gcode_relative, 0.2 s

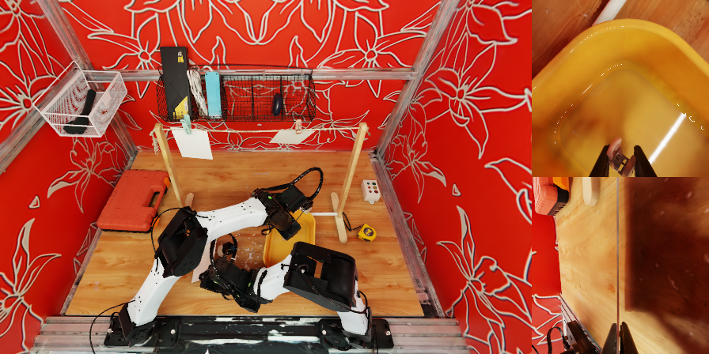R 151 153 39, 31 77 -56, 0 -59 -81, 1. L 313 -132 58, 23 -32 -92, -81 -58 0, 21. Camera -124 -54 871, 64 1 -77, 1 -100 -1

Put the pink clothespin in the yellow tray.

T1 G91 G1 X0.0 Y0.0 Z0.0 A0.0 B0.0 C0.0 S0.0
T2 G91 G1 X-0.8 Y0.3 Z-0.6 A0.1 B0.0 C-0.1 S14.1
